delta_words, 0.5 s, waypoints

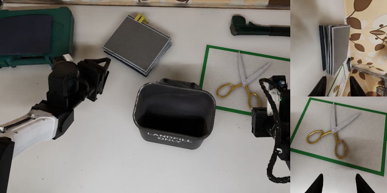R 280 822 298, -2 78 62, 100 1 2, 52. L -142 805 431, 46 46 76, 24 -89 40, 39. Camera 908, -4 92 39, 100 4 0

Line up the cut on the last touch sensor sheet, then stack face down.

R right 1 up 2 away 1 tipaway 1 cw 1 L left 4 up 1 near 7 tipnear 1 open 1
